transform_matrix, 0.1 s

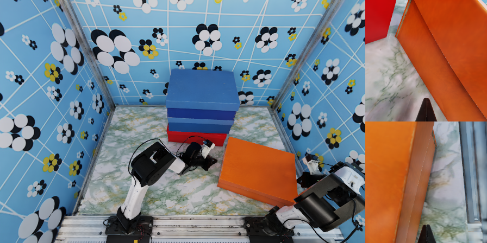R 173 -476 91, 35 16 -92, -10 -97 -21, 0. L 302 -102 33, 21 -88 -43, -72 -44 53, 0. Camera -118 73 885, 63 0 -77, 1 -100 0
right matrix: 0.930 -0.098 0.354 0.173 -0.165 -0.973 0.164 -0.476 0.329 -0.211 -0.921 0.091; gripper: 0.000
left matrix: 0.658 -0.724 0.209 0.302 -0.203 -0.438 -0.876 -0.102 0.726 0.534 -0.435 0.033; gripper: 0.000

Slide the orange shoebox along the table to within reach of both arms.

right matrix: 0.930 -0.098 0.355 0.173 -0.165 -0.973 0.164 -0.476 0.329 -0.211 -0.921 0.091
left matrix: 0.655 -0.723 0.219 0.304 -0.196 -0.443 -0.875 -0.105 0.730 0.530 -0.431 0.032
